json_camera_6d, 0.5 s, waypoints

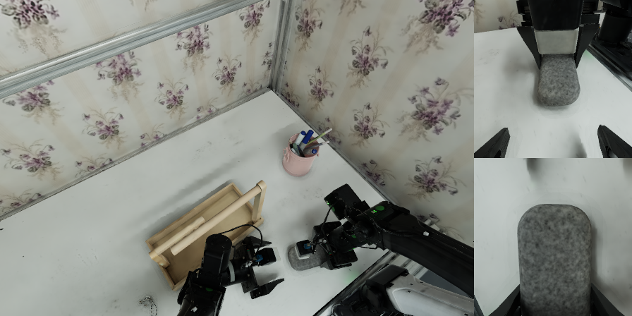R 225 258 701, -32 58 75, -23 -81 53, 65. L 94 274 675, 89 -1 46, 27 82 -50, 92. Camera 758, 0 -53 -85
{"right": {"position": [0.225, 0.258, 0.701], "rotation": [-0.920, -0.001, -0.391, -0.226, -0.814, 0.535], "gripper": 0.065}, "left": {"position": [0.094, 0.274, 0.675], "rotation": [0.373, -0.569, -0.733, 0.266, 0.823, -0.503], "gripper": 0.092}}

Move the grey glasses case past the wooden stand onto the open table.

{"right": {"position": [0.225, 0.258, 0.704], "rotation": [-0.915, 0.000, -0.403, -0.230, -0.821, 0.523], "gripper": 0.054}, "left": {"position": [0.092, 0.283, 0.681], "rotation": [0.374, -0.583, -0.721, 0.259, 0.812, -0.523], "gripper": 0.091}}
